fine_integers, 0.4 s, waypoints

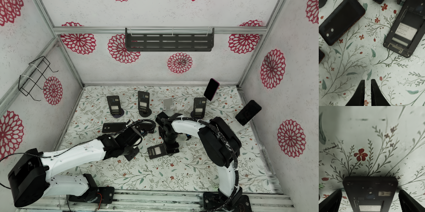R 252 -38 17, -4 11 -99, -94 -34 0, 85. L 209 137 80, 43 -13 -89, -67 -71 -22, 10. Camera -148 -35 867, 63 5 -78, 6 -100 -2
25235,-3824,1658,-25063,17671,1487,8512,20882,13672,7968,-27650,11742,-7120,1001

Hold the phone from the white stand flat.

25526,-3276,5094,-25862,11900,1665,8640,19197,11542,6947,-27282,14294,-4757,968
